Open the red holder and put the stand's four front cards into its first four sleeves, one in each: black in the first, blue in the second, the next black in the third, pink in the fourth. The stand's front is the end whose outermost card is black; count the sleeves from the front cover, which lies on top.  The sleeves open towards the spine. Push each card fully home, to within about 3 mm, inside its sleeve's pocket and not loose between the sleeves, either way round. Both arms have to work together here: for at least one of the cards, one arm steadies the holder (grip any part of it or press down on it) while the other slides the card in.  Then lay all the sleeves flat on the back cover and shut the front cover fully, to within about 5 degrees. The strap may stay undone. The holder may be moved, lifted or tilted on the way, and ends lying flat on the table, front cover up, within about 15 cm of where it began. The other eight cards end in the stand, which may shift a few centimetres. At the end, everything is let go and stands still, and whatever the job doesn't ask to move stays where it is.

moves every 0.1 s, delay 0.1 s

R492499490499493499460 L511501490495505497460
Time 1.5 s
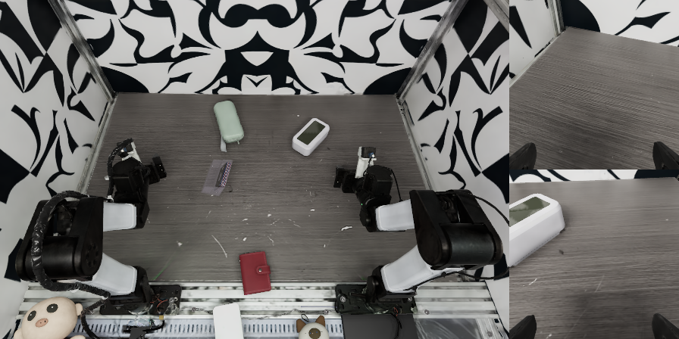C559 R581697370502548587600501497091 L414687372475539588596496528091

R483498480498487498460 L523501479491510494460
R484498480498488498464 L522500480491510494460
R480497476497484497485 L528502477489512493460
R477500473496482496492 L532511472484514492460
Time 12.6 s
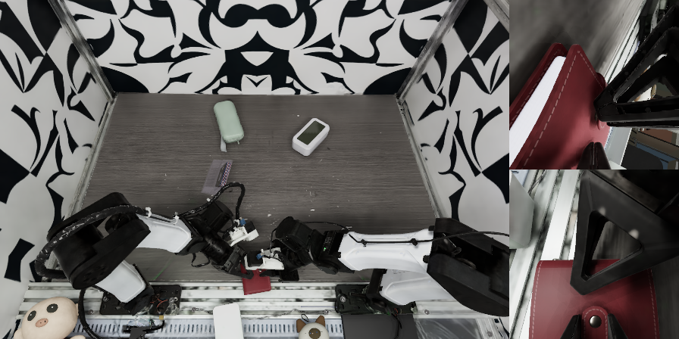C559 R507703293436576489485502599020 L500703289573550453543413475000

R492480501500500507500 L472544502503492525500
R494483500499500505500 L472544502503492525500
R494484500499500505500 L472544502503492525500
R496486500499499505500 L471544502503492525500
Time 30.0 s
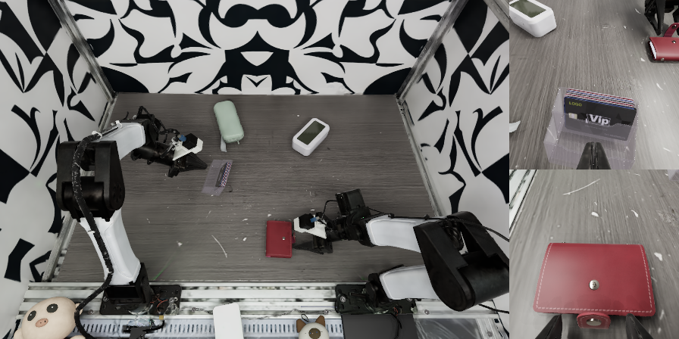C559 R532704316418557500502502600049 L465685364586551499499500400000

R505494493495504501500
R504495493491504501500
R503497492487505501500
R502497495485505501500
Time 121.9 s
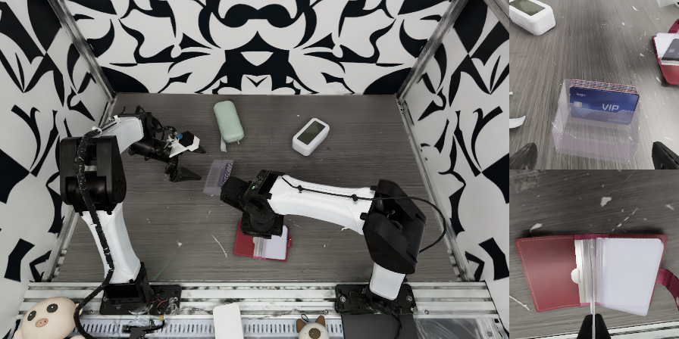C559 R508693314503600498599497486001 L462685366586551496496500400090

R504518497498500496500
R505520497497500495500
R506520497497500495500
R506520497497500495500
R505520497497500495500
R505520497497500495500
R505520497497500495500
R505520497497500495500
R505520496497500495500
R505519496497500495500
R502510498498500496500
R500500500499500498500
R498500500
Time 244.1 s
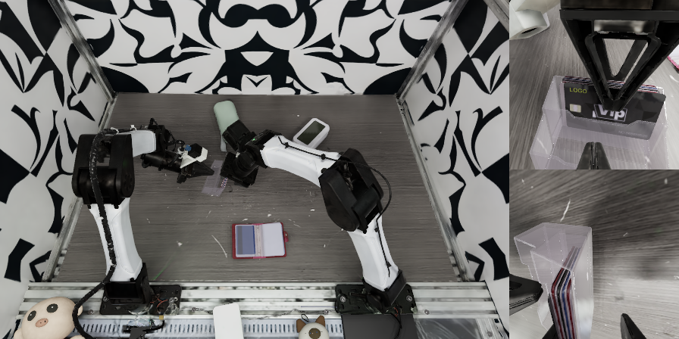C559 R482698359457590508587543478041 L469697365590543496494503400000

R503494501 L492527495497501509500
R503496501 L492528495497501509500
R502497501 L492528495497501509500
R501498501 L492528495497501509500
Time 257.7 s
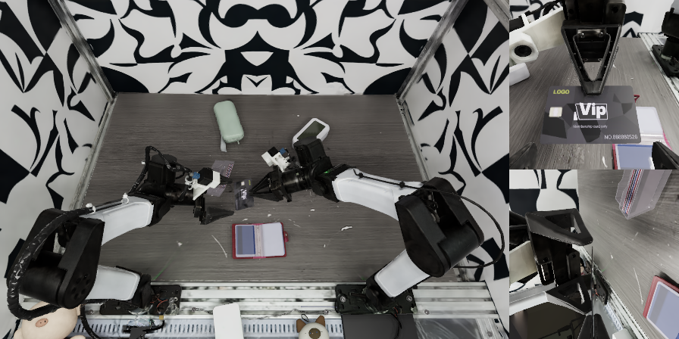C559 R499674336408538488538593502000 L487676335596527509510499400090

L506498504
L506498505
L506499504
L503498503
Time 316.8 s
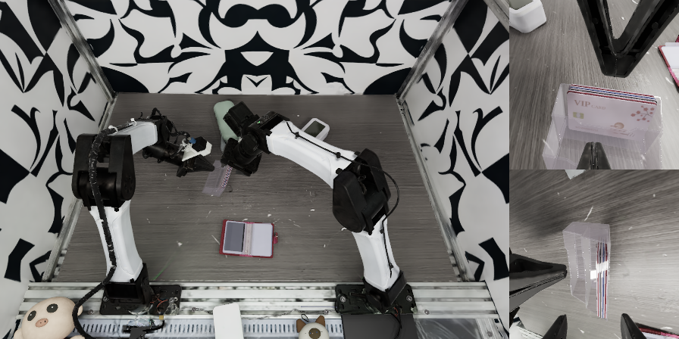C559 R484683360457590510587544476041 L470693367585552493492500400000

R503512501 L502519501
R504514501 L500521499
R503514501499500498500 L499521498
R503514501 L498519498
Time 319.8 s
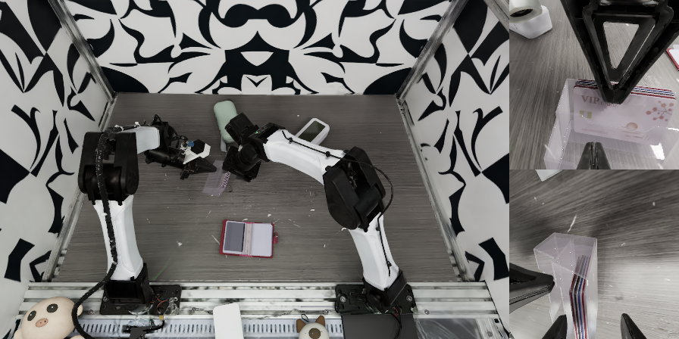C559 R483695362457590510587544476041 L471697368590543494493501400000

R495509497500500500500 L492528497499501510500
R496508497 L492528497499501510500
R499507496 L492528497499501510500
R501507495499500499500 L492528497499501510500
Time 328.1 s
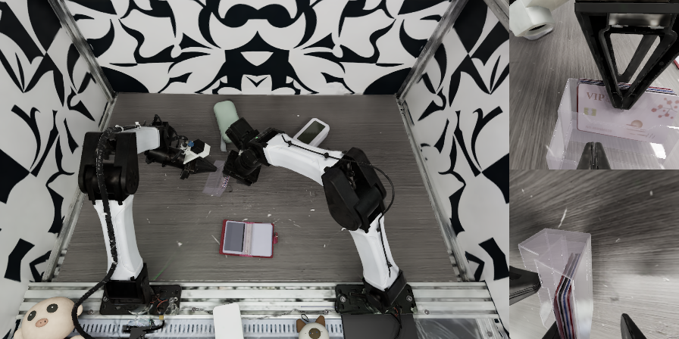C559 R484697360457590509587543476041 L471697369591542494493502400000

L491528496498501511500
R500498500 L491528496498501511500
R501497499 L491528496498501511500
R501496499 L491528496498501511500
R502496499 L491528496498501511500
R502496500 L491528496498501511500
R502497500 L491528496498501511500
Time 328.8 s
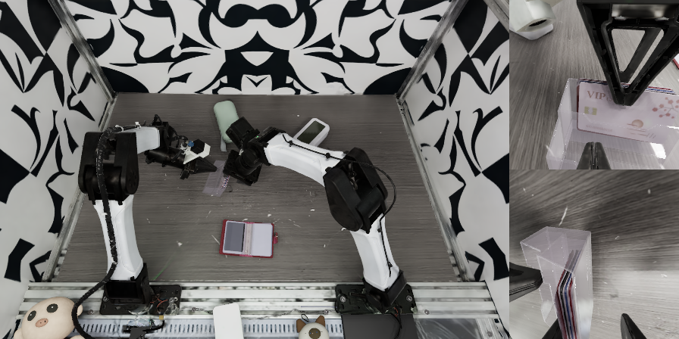C559 R484696359457590509587543476041 L471697369591542494493502400000

R502497500 L491528496498501511500
R502496500 L491528496498501511500
R502497501 L491528496498501511500
R501498501 L491528496498501511500
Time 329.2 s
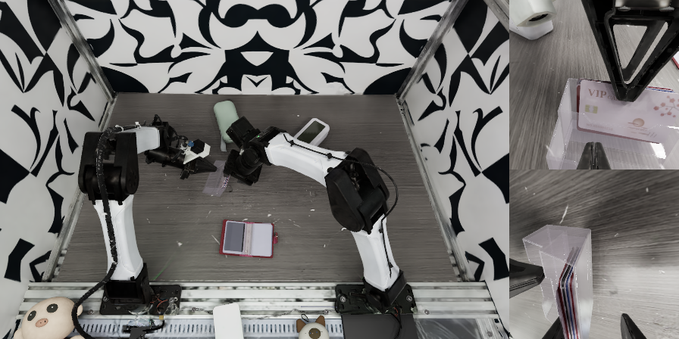C559 R485695359457590509587543476041 L471697369591542494493502400000

L491528496498501511500
R501500502 L491528496498501511500
R501500502 L491528496498501511500
L491528496498501511500
L491528496498501511500
L491528496498501511500
L491528496498501511500
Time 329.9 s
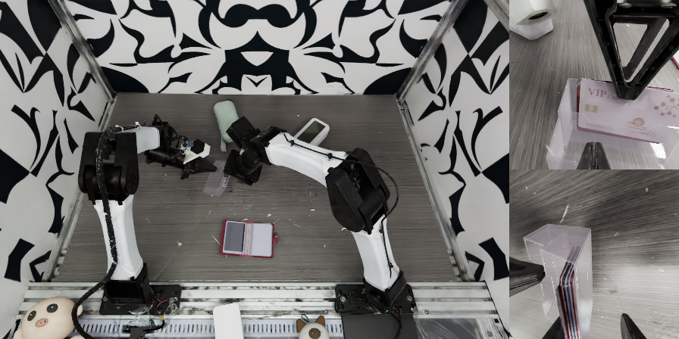C559 R485695359457590509587543477041 L471697369591542494493502400000

L491528496498501511500
L491528496498501511500
L491528496498501511500
R501499501 L491528496498501511500
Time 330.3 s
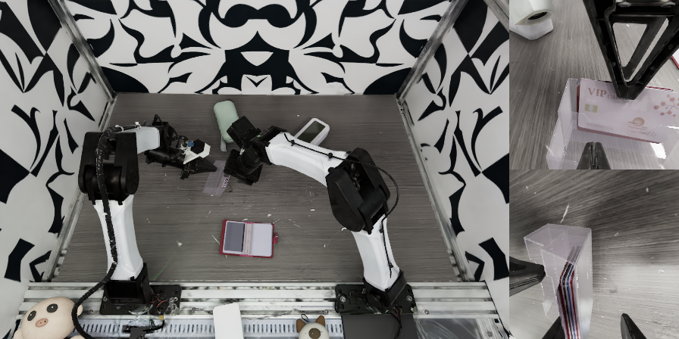C559 R485695359457590508587544477041 L471697369591542494493502400000

R502498501 L491528496498501511500
R503497501 L491528496498501511500
R503497500 L491528496498501511500
R504497499 L491528496498501511500
R503498498 L491528496498501511500
R504498498 L491528496498501511500
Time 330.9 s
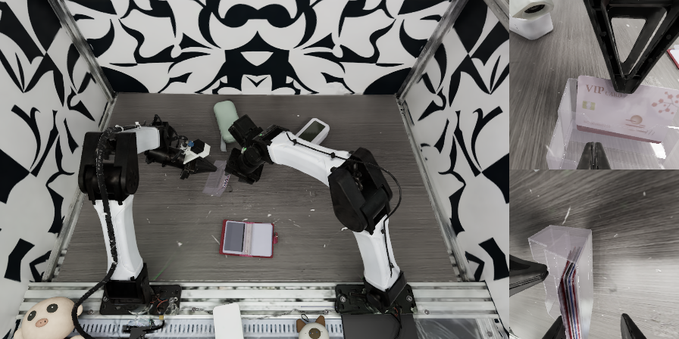C559 R486693359456590509586544477041 L471697369591542494493502400000

R503498498 L491528496498501511500
R503498498 L491528496498501511500
R502498497 L491528496498501511500
R502499497 L491528496498501511500
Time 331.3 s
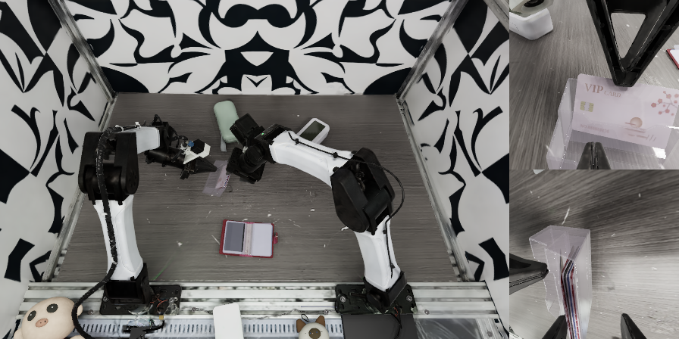C559 R487693360457590509586544476041 L471697369591542494493502400000

R501500498 L491528496498501511500
R501500498 L491528496498501511500
R500501498 L491528496498501511500
R500501498 L491528496498501511500
L491528496498501511500
L491528496498501511500
L491528496498501511500
L491528496498501511500
L491528496498501511500
L491528496498501511500
R499502499 L491528496498501511500
R498503499 L491528496498501511500
R498504500 L491528496498501511500
R497505501 L491528496498501511500
R496506502 L491528496498501511500
R495507502 L491528496498501511500
R494508502 L491528496498501511500
R493510502 L491528496498501511500
R492512503 L491528496498501511500
R490513503 L491528496498501511500
R488516504 L491528496498501511500
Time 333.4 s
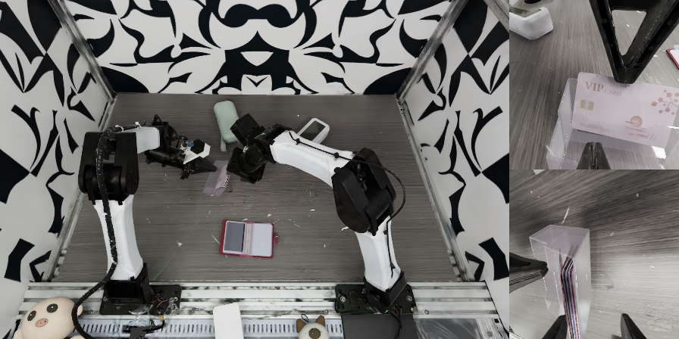C559 R487692359457590509587544477041 L471697369591542494493502400000

R487518504 L491528496498501511500
R487518504 L491528496498501511500
R486517504 L491528496498501511500
R485517505 L491528496498501511500
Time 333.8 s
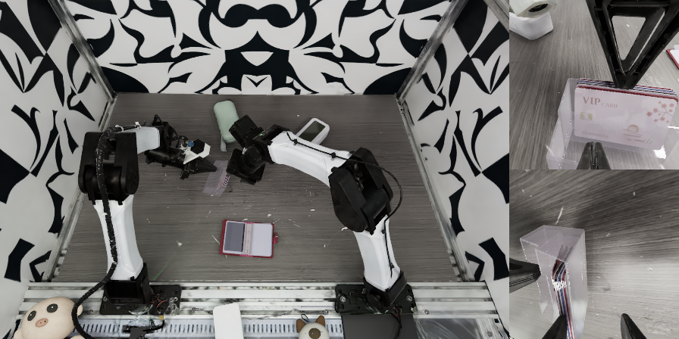C559 R487694359459591508588542476041 L471697369591542494493502400000

R485518505 L491528496498501511500
R486518504 L491528496498501511500
R486518504 L491528496498501511500
R487518504 L491528496498501511500
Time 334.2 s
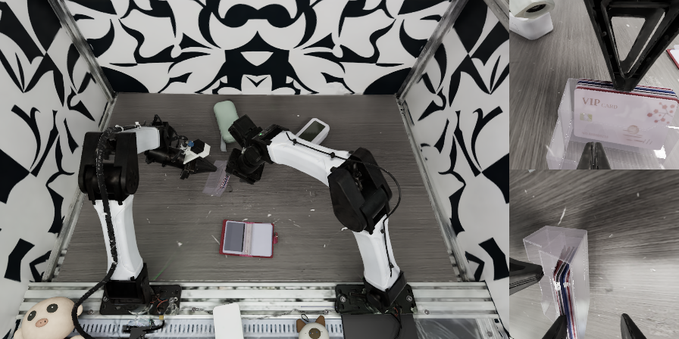C559 R486694359458591509587542477041 L471697369591542494493502400000

R487518504 L491528496498501511500
R487518504 L491528496498501511500
R490518502 L491528496498501511500
R495519499 L491528496498501511500
R502520496497501496500 L491528496498501511500
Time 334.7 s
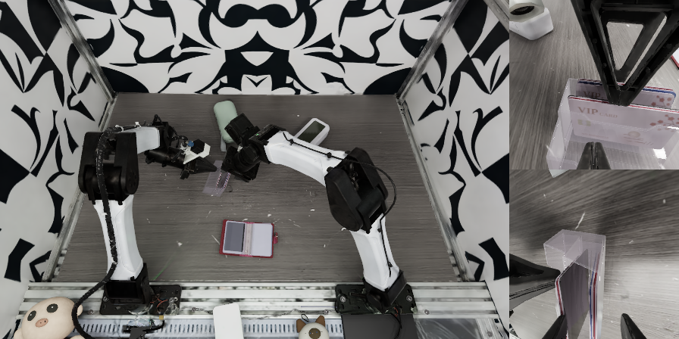C559 R482693361455588511586547478041 L471697369591542495493502400000

R503520496497501496500 L492528495498502511500
R503520496497501496500 L492528495498502511500
R504516497497501496500 L492528495498502511500
R506513498497500496500 L492528495498502511500
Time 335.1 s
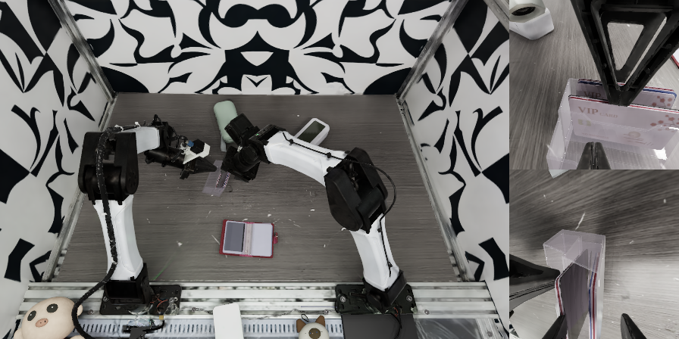C559 R482693361455588511586547477041 L470697369591542495493502400000

R506510498497500496500 L492528495498502511500
R507507498497500496500 L492528495498502511500
R508505497497501497500 L492528495498501511500
R509504497497501497500 L492528495498502511500
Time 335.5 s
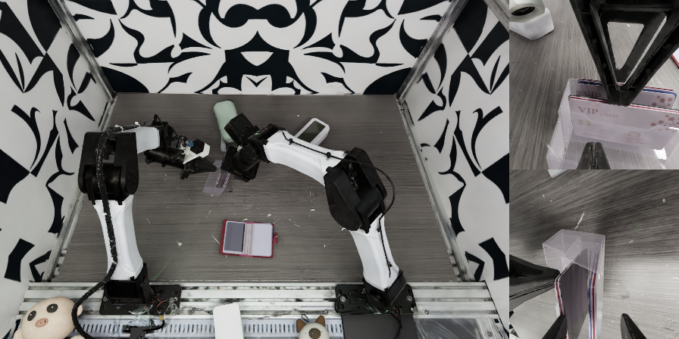C559 R482693361455589510586546477041 L470697369591542495493502400000

R510502497498501497500 L492528495498502511500
R511500497498500497500 L492528495498502511500
R510496497498500497500 L492528495498501511500
R509493498498500497500 L492528495498502511500
R507491498498501497500 L492528495498502511500
R504489500 L492528495498502511500
R503487500 L492528495498502511500
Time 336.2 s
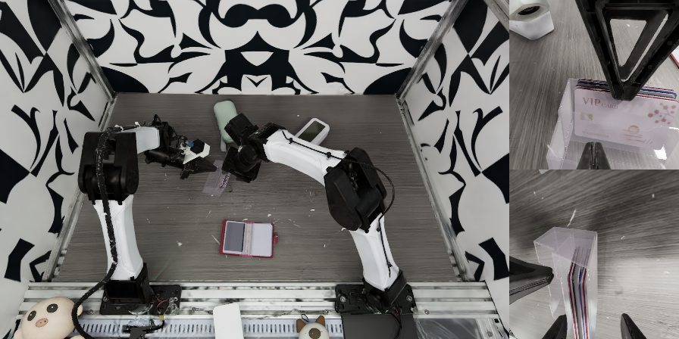C559 R484694360459591508587542475041 L470697369591542495493502400000

R503486498 L492528495498501511500
R503487497 L492528495498501511500
R502487498 L492528495498502511500
R502486499 L492528495498502511500
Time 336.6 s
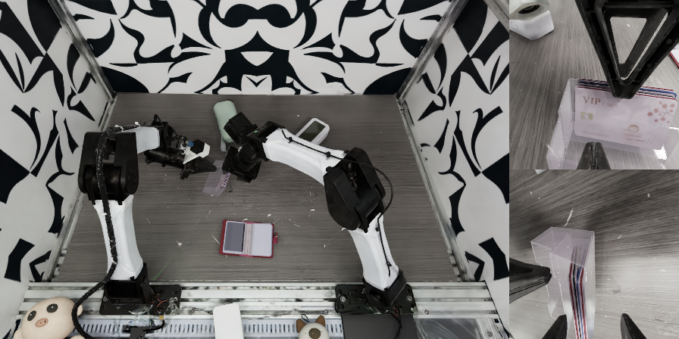C559 R484693360459591508588541475041 L470697369591542495493502400000

R502486499 L492528495498502511500
R502486499 L492528495498502511500
R502486499 L492528495498501511500
R501486500 L492528495498501511500
R501486500 L492528495498501511500
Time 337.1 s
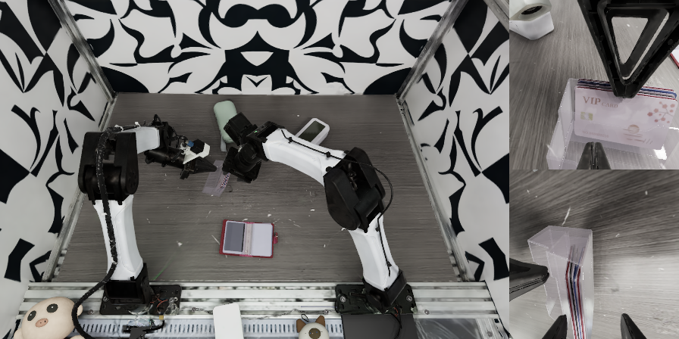C559 R484694360460591507588540475041 L470697369591542495493502400000

R500486501502500502500 L492528495498502511500
R500487501502500503500 L492528495498502511500
R500491502 L492528495498502511500
R500498501 L492528495498502511500
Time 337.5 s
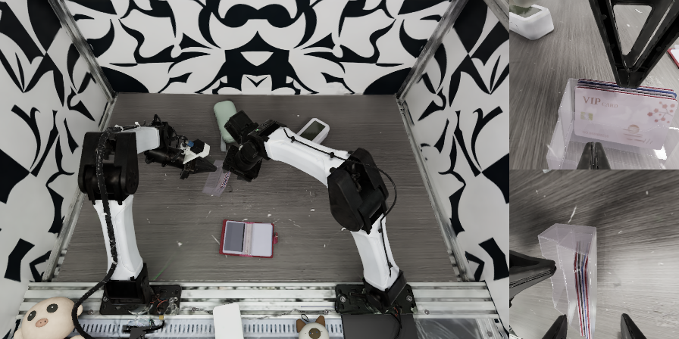C559 R484689360458590509587543476041 L470697369591542495493502400000

R500504501 L492528495498501511500
R500505500 L492528495498502511500
R500505501 L492528495498502511500
R500504501 L492528495498502511500
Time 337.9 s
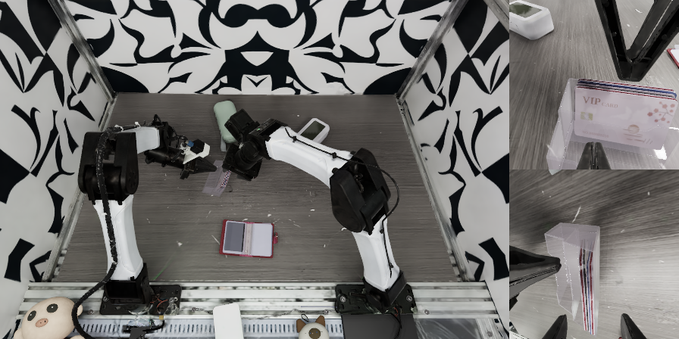C559 R485689360458590509587543476041 L470697369591542495493502400000

R500503501 L492528495498501511500
R499503500 L492528495498501511500
R500503500 L492528495498502511500
R500503500 L492528495498502511500
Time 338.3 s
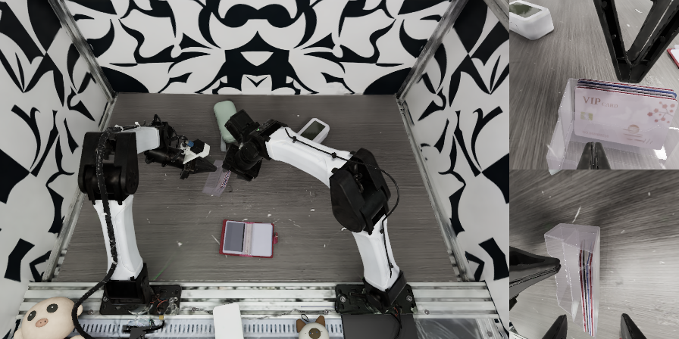C559 R484689360458590509587543476041 L470697369591542495493502400000

R500503500 L492528495498502511500
R500503499 L492528495498501511500
R500503500 L492528495498501511500
R500503500 L492528495498501511500
R500502500 L492528495498502511500
R498505501 L492528495498502511500
R496508502 L492528495498502511500
R494512503 L492528495498501511500
R492516504500500500500 L492528495498501511500
R492518504 L492528495498502511500
R492516503 L492528495498502511500
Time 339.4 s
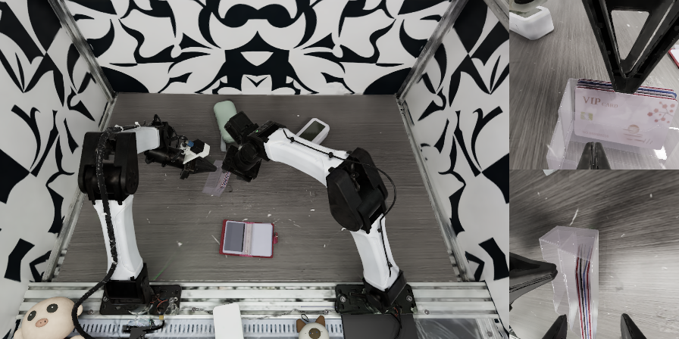C559 R484692361458590509587543475041 L470697369591542495493502400000

R494513502 L492528495498502511500
R496514500 L492528495498501511500
R497516498 L492528495498501511500
R498515497 L492528495498502511500
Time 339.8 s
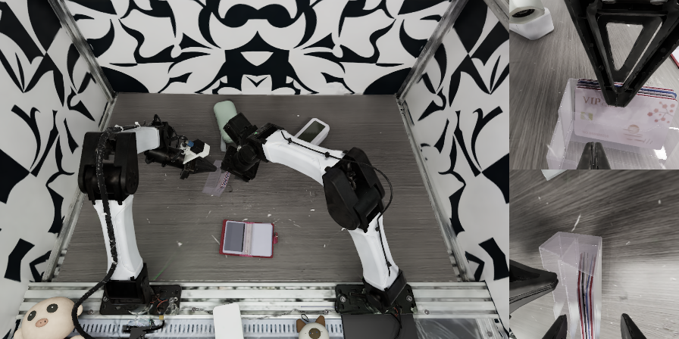C559 R483694362457590511586544476041 L470697369591542495493502400000

R499514497 L492528495498502511500
R499512497 L492528495498502511500
R500511497 L492528495498501511500
R501510496 L492528495498501511500
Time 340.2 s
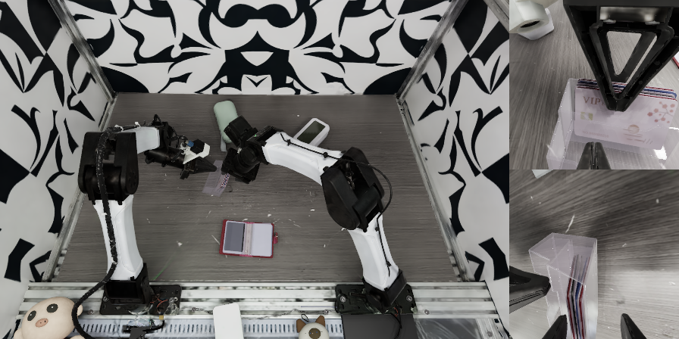C559 R483696361457590510586544475041 L470697369591542495493502400000

R501508497 L492528495498502511500
R501506497 L492528495498502511500
R501504498 L492528495498502511500
R502503497 L492528495498501511500
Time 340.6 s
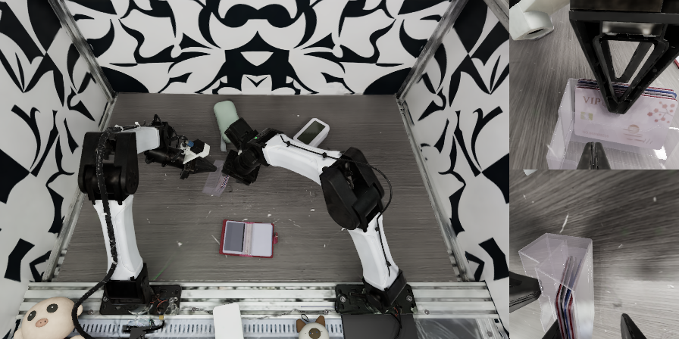C559 R483698361457590510586544475041 L470697369591542495493502400000

R502502497 L492528495498501511500
R502502497 L492528495498501511500
R502502497 L492528495498502511500
R502502497 L492528495498502511500
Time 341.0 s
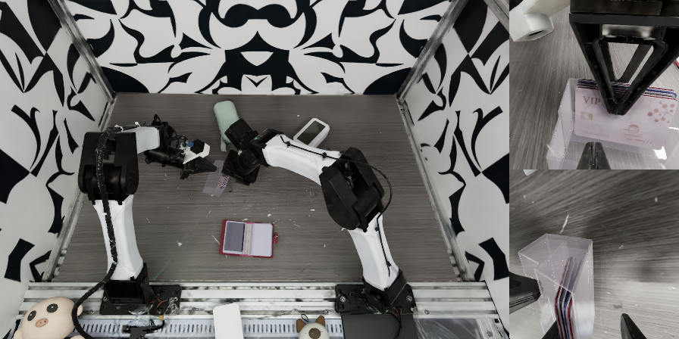C559 R483698361457590510586544475041 L470697369591542495493502400000

R502502497 L492528495498502511500
R502502497 L492528495498501511500
R502502497 L492528495498501511500
R502502497 L492528495498502511500
R501501498 L492528495498502511500
R501500498 L492528495498502511500
R501500498 L492528495498501511500
R501500498 L492528495498501511500
R501500498 L492528495498502511500
R501500498 L492528495498502511500
R501500498 L492528495498501511500
R501500498 L492528495498501511500
L492528495498501511500
L492528495498502511500
L492528495498502511500
L492528495498502511500
R501499499 L492528495498501511500
R502498499 L492528495498501511500
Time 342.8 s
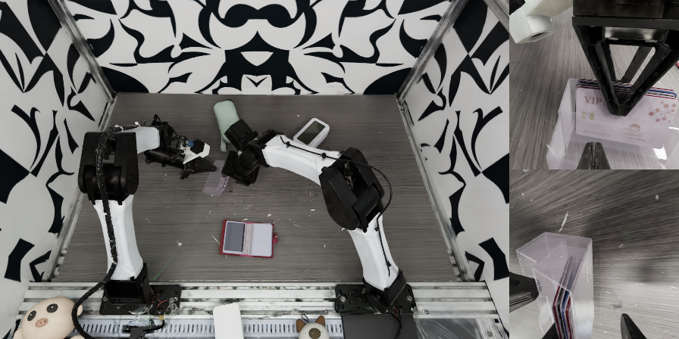C559 R483699361457590510586544476041 L470697369591542495493502400000

R503497499 L492528495498502511500
R503496499 L492528495498502511500
R504495499 L492528495498502511500
R504495499 L492528495498501511500
R505494499 L492528495498501511500
R505493500 L492528495498502511500
R505493500 L492528495498502511500
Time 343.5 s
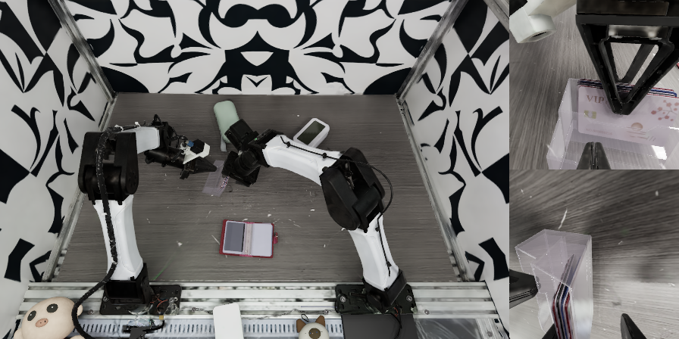C559 R483698360457590509586544476041 L470697369591542495493502400000

R505494501 L492528495498502511500
R505494501 L492528495498501511500
R505494501 L492528495498501511500
R505494502 L492528495498502511500
R504495502 L492528495498502511500
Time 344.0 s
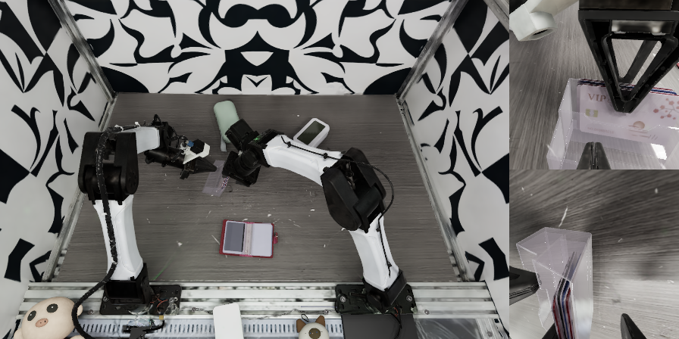C559 R484697359457590509587544476041 L470697369591542495493502400000

R502497502 L492528495498502511500
R501499502 L492528495498501511500
R501499502 L492528495497501511500
R501499502 L492528495498501511500
R501499502 L492528495498502511500
R501499502 L492528495498502511500
L492528495498502511500
R501499502 L492528495498501511500
L492528495497501511500
L492528495498501511500
L492528495498502511500
L492528495498502511500
L492528495498501511500
L492528495498501511500
L492528495498502511500
R499501502 L492528495498502511500
R498502502 L492528495498501511500
R497504502 L492528495498501511500
R496505502 L492528495497501511500
R495507503 L492528495498502511500
R494508503 L492528495498502511500
R493510503 L492528495498502511500
R492512504 L492528495498501511500
R490514504 L492528495498501511500
R489516504 L492528495497501511500
R488517504 L492528495498502511500
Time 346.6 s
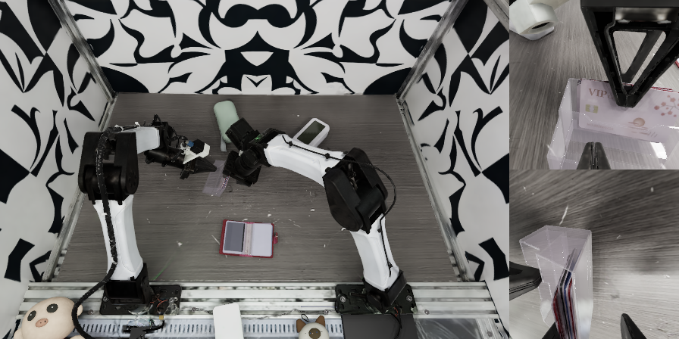C559 R484697359457590509587544476041 L470697369591542495493502400000

R488519504 L492528495498502511500
R489518504 L492528495498502511500
R489518503 L492528495497501511500
R490516502 L492528495497501511500
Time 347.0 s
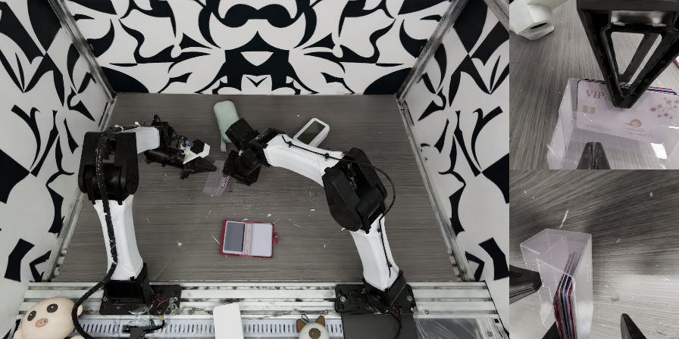C559 R484697360457590510587544476041 L470697369591542495493502400000

R490516502 L492528495498502511500
R490516502 L492528495498502511500
R490516502 L492528495498501511500
R490516502 L492528495497501511500
R492514502 L492528495498501511500
R493509500 L492528495498502511500
R496504498 L492528495498502511500
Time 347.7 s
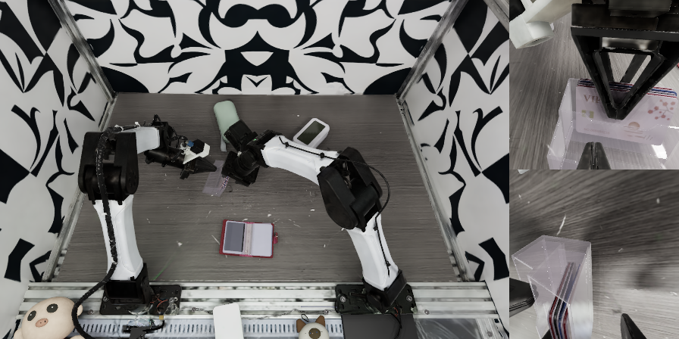C559 R483700361457590510587544476041 L470697369591542495493502400000

R497501498 L492528495498502511500
R498500498 L492528495497501511500
R498500498 L492528495497502511500
R499499498 L492528495498502511500
R499499498 L492528495498502511500
R499499498 L492528495498501511500
R499499499 L492528495498501511500
L492528495498502511500
L492528495498502511500
L492528495498502511500
R500499500 L492528495498502511500
R501498500 L492528495498501511500
R501497499 L492528495498501511500
R502497499 L492528495498502511500
R502496499 L492528495498502511500
R503495499 L492528495498502511500
R503494499 L492528495498501511500
R504493499 L492528495498501511500
R504494499 L492528495498502511500
R504493499 L492528495498502511500
R504493499 L492528495498502511500
R504494499 L492528495498501511500
R504494499 L492528495498502511500
R504494499 L492528495498501511500
R504494499 L492528495498502511500
R503494498 L492528495498502511500
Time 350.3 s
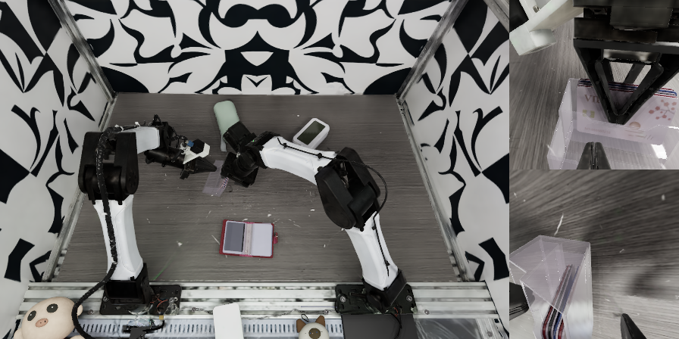C559 R482701361458590510587543476041 L470697369591542495493502400000

R502494498 L492528495498502511500
R502495499 L492528495498501511500
R501497500 L492528495498501511500
L492528495498502511500
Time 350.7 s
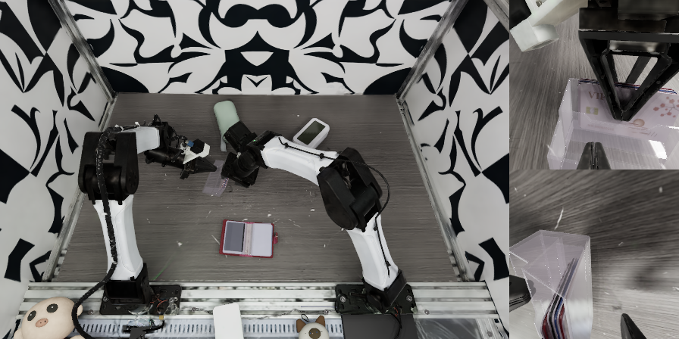C559 R483700360457590509587544476041 L470697369591542495493502400000

L492528495498502511500
L492528495498502511500
L492528495498501511500
L492528495498501511500
L492528495498502511500
L492528495498502511500
L492528495498502511500
L492528495498501511500
L492528495498501511500
L492528495498502511500
L492528495498502511500
L492528495498502511500
L492528495498501511500
R500499501 L492528495498501511500
R500498502 L492528495498502511500
R500497501 L492528495498502511500
R501496501 L492528495498502511500
R501496501 L492528495498501511500
R501495500 L492528495498501511500
R501495500 L492528495498502511500
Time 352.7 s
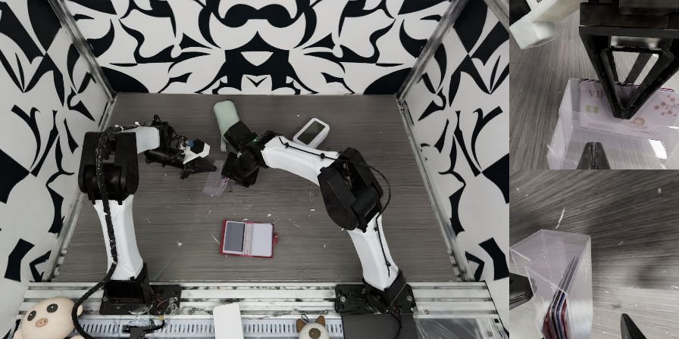C559 R483700360457590509587544476041 L470697369591542495493502400000

R501496500 L492528495498502511500
R500496500 L492528495498502511500
R500497500 L492528495498501511500
R500497500 L492528495498501511500
R500497500 L492528495498502511500
R500497500 L492528495498502511500
R500498500 L492528495498502511500
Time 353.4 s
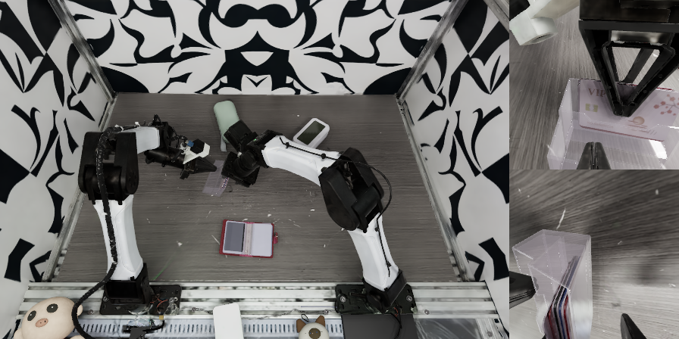C559 R483699360457590510587544476041 L470697369591542495493502400000

L492528495498501511500
L492528495498501511500
L492528495498502511500
R500498500 L492528495498502511500
R500497500 L492528495498502511500
R500496500 L492528495498501511500
R501496500 L492528495498501511500
R501496500 L492528495498501511500
R501496501 L492528495498502511500
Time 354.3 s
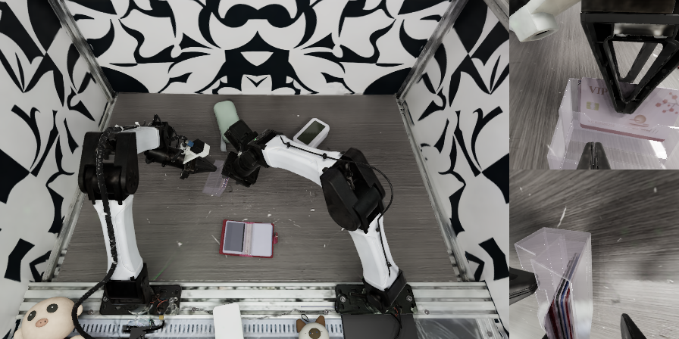C559 R483698360457590509587543476041 L470697369591542495493502400000

R501497501 L492528495498502511500
R500498501 L492528495498502511500
L492528495498501511500
L492528495498501511500
L492528495498502511500
L492528495498502511500
L492528495498502511500
L492528495498501511500
L492528495498501511500
L492528495498502511500
L492528495498502511500
L492528495498502511500
R500499501 L492528495498501511500
R501498501 L492528495498501511500
R501497501 L492528495498502511500
R501497500 L492528495498502511500
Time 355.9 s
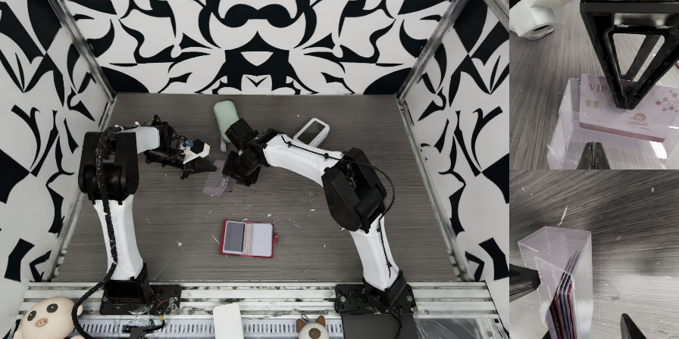C559 R484697360457590509587544476041 L470697369591542495493502400000

R501497500 L492528495498502511500
R501497499 L492528495498501511500
R501498499 L492528495498501511500
R501497499 L492528495498502511500
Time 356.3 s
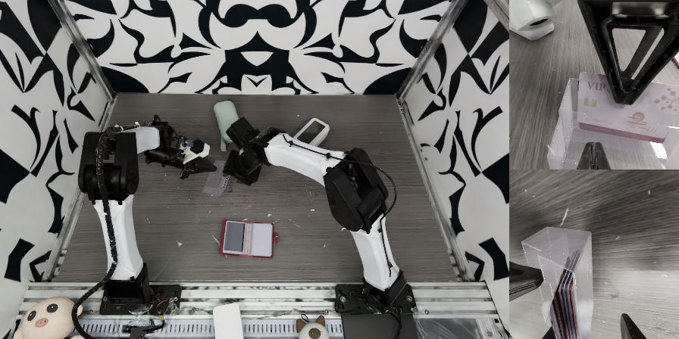C559 R484696360457590509587544476041 L470697369591542495493502400000

L492528495498502511500
L492528495498502511500
L492528495498501511500
L492528495498501511500
